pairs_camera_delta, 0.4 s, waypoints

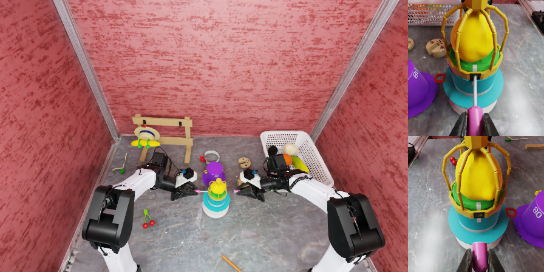R 145 224 832, -88 31 35, 3 -72 70, 13. L -37 225 834, 88 34 32, -1 69 -72, 14. Camera 888, 2 -69 -72

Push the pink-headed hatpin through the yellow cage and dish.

R: position x=+0 y=+0 z=+0 rotation rx=+0.1 ry=+0.0 rz=+0.0 grip=-13 | L: position x=+15 y=-2 z=-1 rotation rx=+2.1 ry=-0.6 rz=+0.9 grip=-14
